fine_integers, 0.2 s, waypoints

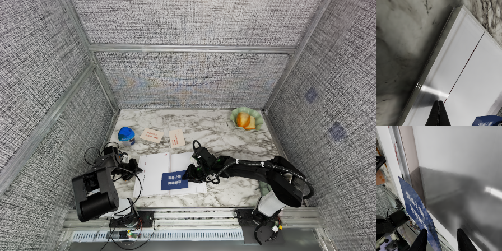R 169 41 69, -4 65 -76, -4 -76 -65, 35. L 230 301 35, 27 -50 -82, 47 -68 57, 0. Camera -141 52 868, 64 -2 -77, -2 -100 2
16865,4132,6867,-24277,326,629,3513,23007,30064,3499,24322,7341,1605,0

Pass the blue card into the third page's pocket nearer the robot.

17032,5024,7362,-25967,-174,140,3600,23192,30419,3110,24656,7078,1882,0
